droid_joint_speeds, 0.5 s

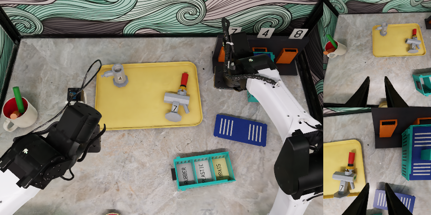R joints 14 113 95 -49 5 16, 460 -206 137, 42 1 -91, -5 -100 -3, 35. L joints -36 66 68 -61 -21 -31, 259 191 238, 60 2 -80, 1 -100 -1, 35. Camera 3 2 901, 43 -1 -90, 0 -100 0

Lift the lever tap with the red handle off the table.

[0.27, 0.18, 0.22, -0.23, 0.03, 0.32, 0.62, 0.00, 0.00, 0.00, 0.00, 0.00, 0.00, 0.62]
